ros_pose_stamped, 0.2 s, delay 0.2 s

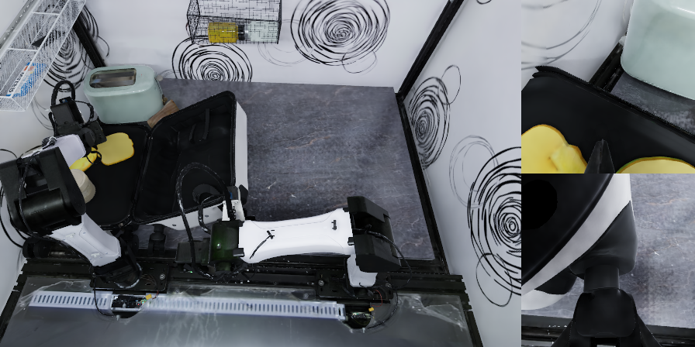R 109 6 177, 71 -2 -70, 10 -99 13, 42. L 399 502 125, 63 39 -67, 52 -85 -1, 0. Camera -176 -43 894, 51 0 -86, 3 -100 2
right_pose: {position: {x: 0.1094, y: 0.0061, z: 0.1769}, orientation: {x: 0.920, y: 0.072, z: 0.384, w: 0.041}}
right_gripper: {position: 0.0424}
left_pose: {position: {x: 0.3990, y: 0.5015, z: 0.1247}, orientation: {x: -0.881, y: -0.245, z: -0.388, w: 0.113}}
left_gripper: {position: 0.0000}

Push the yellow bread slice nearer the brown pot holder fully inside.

right_pose: {position: {x: 0.1093, y: 0.0062, z: 0.1768}, orientation: {x: 0.920, y: 0.071, z: 0.383, w: 0.040}}
right_gripper: {position: 0.0361}
left_pose: {position: {x: 0.4181, y: 0.4988, z: 0.0987}, orientation: {x: -0.883, y: -0.242, z: -0.386, w: 0.111}}
left_gripper: {position: 0.0004}
